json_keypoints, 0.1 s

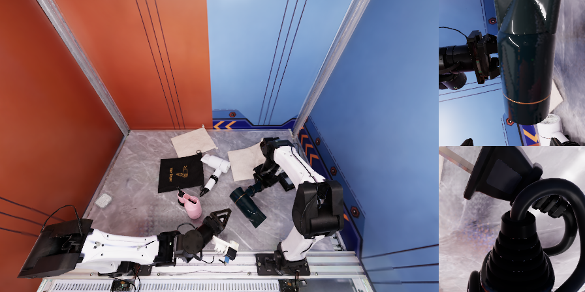R 289 -248 107, -11 15 -98, -82 -57 1, 33. L 138 -84 169, 67 -71 -22, -7 24 -97, 52. Camera -55 -63 793, 65 0 -76, 0 -100 -1
{"right": {"points": [301.9, -265.6, 224.7, 310.4, -232.8, 106.5, 266.8, -263.3, 106.9]}, "left": {"points": [57.9, 1.6, 195.9, 135.3, -75.4, 134.6, 140.1, -92.5, 204.1]}}

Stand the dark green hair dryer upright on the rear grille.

{"right": {"points": [287.2, -270.8, 239.4, 287.4, -241.6, 122.6, 268.4, -247.8, 122.7]}, "left": {"points": [57.9, 1.7, 196.1, 135.3, -75.3, 134.4, 140.1, -92.6, 204.7]}}
